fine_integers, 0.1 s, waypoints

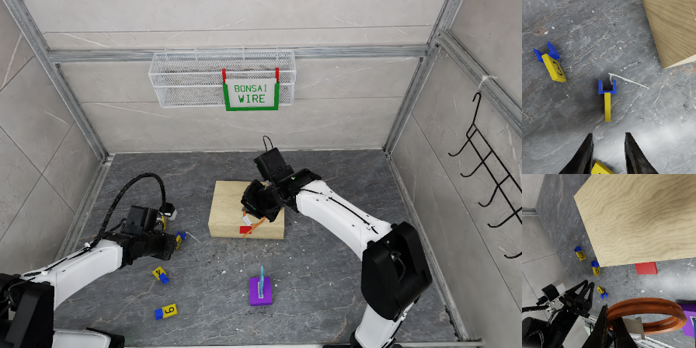R 343 -19 193, 28 55 -79, -34 -71 -61, 7. L 304 219 68, 47 -16 -87, -31 -95 1, 32. Camera -129 -58 885, 65 0 -76, -1 -100 -1
34253,-1934,19315,-24279,5579,-2040,725,30449,21934,6825,29130,-4561,7803,3196

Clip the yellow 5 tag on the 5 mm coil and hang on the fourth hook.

34278,-1918,19135,-24311,5655,-2033,0,30528,21950,6847,29134,-4444,7796,3160
